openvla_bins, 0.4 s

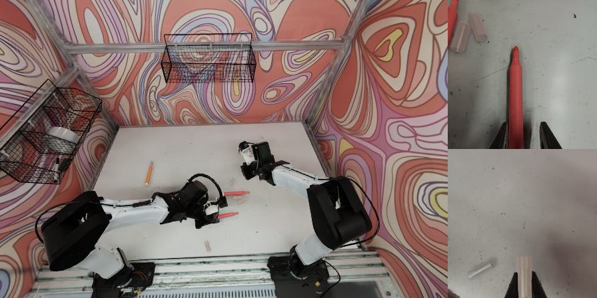R 95 80 850, -34 4 94, 85 -41 32, 13. L -32 272 759, 62 42 66, 19 73 -65, 28. Camera 792, -1 -63 -78

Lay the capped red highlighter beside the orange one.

128 128 128 128 128 128 0 129 136 138 129 129 127 78
